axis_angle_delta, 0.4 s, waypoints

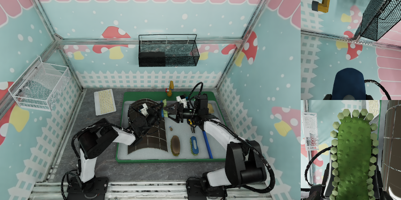R 327 -98 233, 23 95 -23, 3 -25 -97, 67. L 371 -74 224, 77 -61 17, -1 26 97, 34. Camera -126 -7 878, 64 0 -77, 2 -100 2

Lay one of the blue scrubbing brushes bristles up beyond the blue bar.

right position: 0.8 0.1 -0.6; rotation: -0.17 0.54 -0.83 2.5; gripper: 6.8
left position: 0.0 0.0 0.0; rotation: -0.01 0.26 0.97 0.1; gripper: 2.3
